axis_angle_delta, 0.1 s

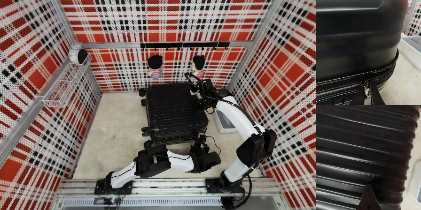R 387 -172 232, 42 16 -89, 34 -94 -1, 0. L 243 -186 106, 97 -12 -22, -12 -99 0, 8. Camera -121 55 878, 64 0 -77, -1 -100 -1

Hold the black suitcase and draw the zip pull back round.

right position: -1.5 -0.5 -2.5; rotation: -0.39 0.92 -0.07 6.7
left position: -0.1 -0.8 0.3; rotation: 0.12 -0.94 0.32 3.2; gripper: 0.0
